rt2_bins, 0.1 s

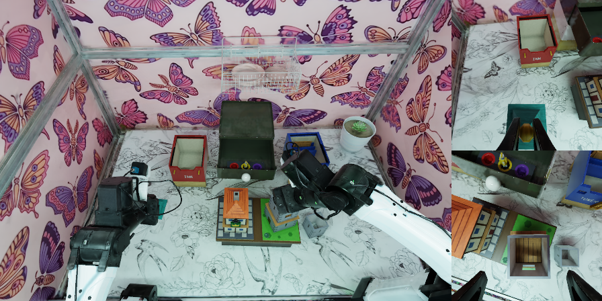R 240 -101 266, 47 16 -87, 31 -95 -1, 85. L 233 281 274, 74 -9 -66, -13 -99 -1, 13. Camera -123 71 906, 64 0 -77, -1 -100 -1

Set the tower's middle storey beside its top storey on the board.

0 128 128 128 128 128 128 24 128 128 128 128 128 128 236
